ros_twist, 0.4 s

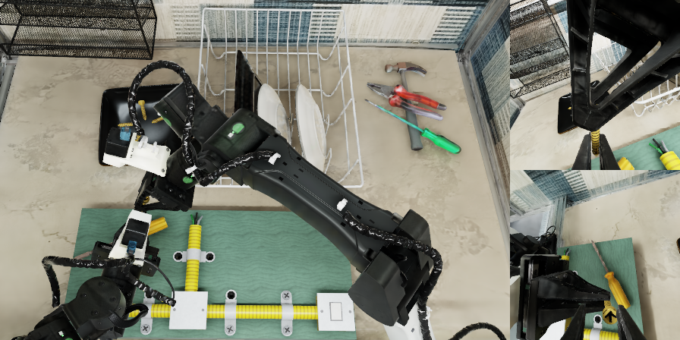R 273 149 217, -17 72 -68, 95 -5 -30, 30. L 256 165 175, 98 -17 -14, -20 -93 -31, 7. Camera 14 -6 881, 42 -3 -91, -3 -100 2

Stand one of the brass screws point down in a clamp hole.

right_twist: {linear: {x: 0.000, y: 0.002, z: 0.001}, angular: {x: 0.00, y: 0.00, z: -0.01}}
right_gripper: {position: 0.029}
left_twist: {linear: {x: 0.000, y: 0.000, z: 0.000}, angular: {x: 0.00, y: 0.00, z: 0.00}}
left_gripper: {position: 0.000}
